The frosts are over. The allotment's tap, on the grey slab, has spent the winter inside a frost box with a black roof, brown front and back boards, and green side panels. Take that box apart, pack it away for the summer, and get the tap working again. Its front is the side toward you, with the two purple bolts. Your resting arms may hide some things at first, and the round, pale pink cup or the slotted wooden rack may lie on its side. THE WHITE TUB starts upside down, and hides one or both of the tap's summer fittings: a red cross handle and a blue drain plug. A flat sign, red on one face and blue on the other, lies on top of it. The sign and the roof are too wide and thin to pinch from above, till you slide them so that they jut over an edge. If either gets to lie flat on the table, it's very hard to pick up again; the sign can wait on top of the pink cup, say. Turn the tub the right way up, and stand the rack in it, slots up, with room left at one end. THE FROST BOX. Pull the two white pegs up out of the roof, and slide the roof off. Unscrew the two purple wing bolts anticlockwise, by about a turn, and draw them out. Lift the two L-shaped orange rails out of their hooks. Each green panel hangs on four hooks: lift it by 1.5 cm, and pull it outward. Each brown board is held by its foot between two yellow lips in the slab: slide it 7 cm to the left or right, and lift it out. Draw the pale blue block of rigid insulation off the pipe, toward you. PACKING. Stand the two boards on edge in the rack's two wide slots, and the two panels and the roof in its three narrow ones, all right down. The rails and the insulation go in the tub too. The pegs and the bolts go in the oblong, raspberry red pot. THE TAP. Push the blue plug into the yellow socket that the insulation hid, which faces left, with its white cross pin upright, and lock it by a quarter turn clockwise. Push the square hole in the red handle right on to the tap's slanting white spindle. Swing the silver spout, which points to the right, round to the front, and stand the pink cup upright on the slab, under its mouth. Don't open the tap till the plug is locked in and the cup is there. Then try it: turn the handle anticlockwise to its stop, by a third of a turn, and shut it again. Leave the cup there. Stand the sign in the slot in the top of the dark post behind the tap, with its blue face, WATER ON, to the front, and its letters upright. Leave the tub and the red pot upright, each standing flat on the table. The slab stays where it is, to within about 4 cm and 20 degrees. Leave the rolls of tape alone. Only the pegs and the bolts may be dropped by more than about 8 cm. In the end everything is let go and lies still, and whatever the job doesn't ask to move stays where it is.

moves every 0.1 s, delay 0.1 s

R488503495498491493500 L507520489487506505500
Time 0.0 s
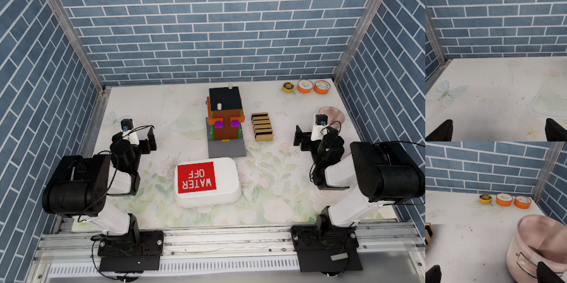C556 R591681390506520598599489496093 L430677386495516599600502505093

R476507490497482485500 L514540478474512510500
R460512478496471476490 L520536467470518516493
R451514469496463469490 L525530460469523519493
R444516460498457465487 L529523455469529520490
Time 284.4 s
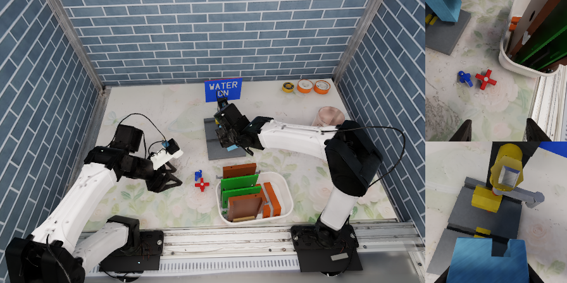C556 R516677382486574566589480541063 L473672333568573512542475413055

R551465460501450460490 L508538539473466538493
R551470458501448458490 L509537539479465542495
R546476454501446458490 L511536537487468542493
R542480451502445458490 L512535534493471541495
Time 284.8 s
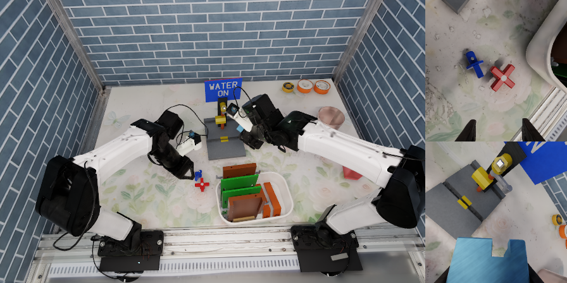C556 R532659371481573565553451570063 L480687343536593494572468438046

R537485447503445460490 L507528527499476534495
R534488445503445461490 L503520522502481528500
R530491443505445462490 L497511515504486521500
R527493442506445463490 L496506511504491516500
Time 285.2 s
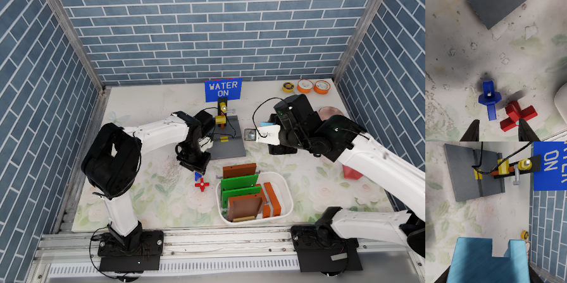C556 R546647355475574562488434574063 L486698352507599493590490457041

R525493441509446464490 L494502506503495512500
R524492441510447465490 L494499504502497509500
R523492445513452466490 L494498503502498507500
R524492451515457467490 L494497503502499507500
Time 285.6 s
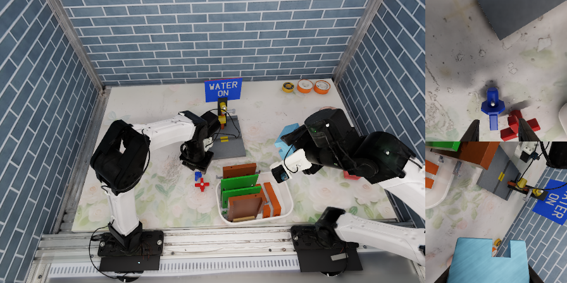C556 R554642337466573559437435544063 L486699352503600493592495461041

R510501455517457472490 L495498503502500506500
R497513459517457474490 L495498503502501506500
R486541471512466475490 L496499502502501505500
R484565485508478474490 L496499500501500504500
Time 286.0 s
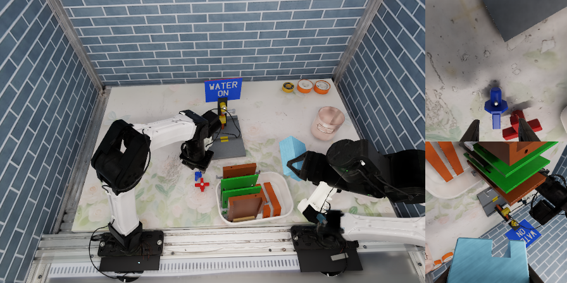C556 R552644320451571550415447492063 L485698353499600495592499461041

R489577502505493475490 L497500500
R489574508503498479490
R490557508502500485490
R491544506501500490490
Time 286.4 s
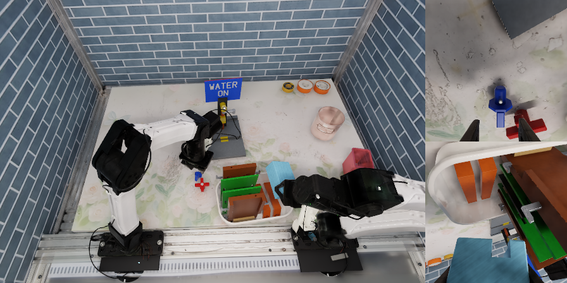C556 R551670320469580551405473486063 L484698353497600495592501461041

R494526504501499495490
R497518503501499497490
R499510502500499497490
R500505502
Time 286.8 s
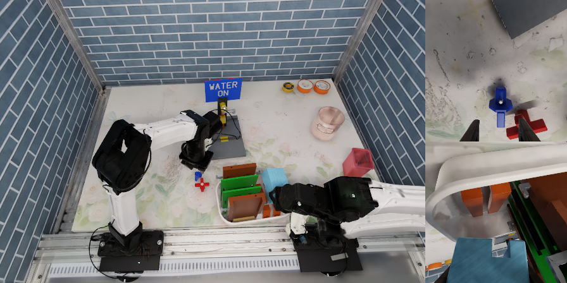C556 R550677321471581551404475485063 L484698353497600495592501461041

R500503501
R501503500500500497490
R502503500500500496490
R503503501500500496490
